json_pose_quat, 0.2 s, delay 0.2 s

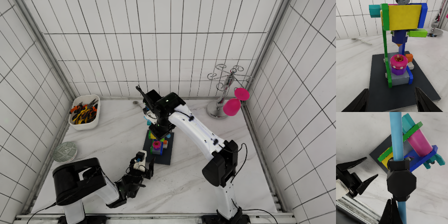R 309 -31 229, 16 14 -98, 66 -75 0, 0. L 272 41 85, 93 -29 -21, -30 -95 0, 63. Camera -126 -65 893, 65 0 -76, 0 -100 -1
{"right": {"position": [0.309, -0.031, 0.229], "rotation": [0.036, -0.930, -0.352, -0.099], "gripper": 0.000}, "left": {"position": [0.272, 0.041, 0.085], "rotation": [0.095, 0.769, -0.120, 0.621], "gripper": 0.063}}

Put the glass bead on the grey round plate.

{"right": {"position": [0.304, -0.031, 0.279], "rotation": [0.063, -0.919, -0.350, -0.171]}, "left": {"position": [0.291, 0.024, 0.082], "rotation": [0.097, 0.762, -0.112, 0.631], "gripper": 0.064}}
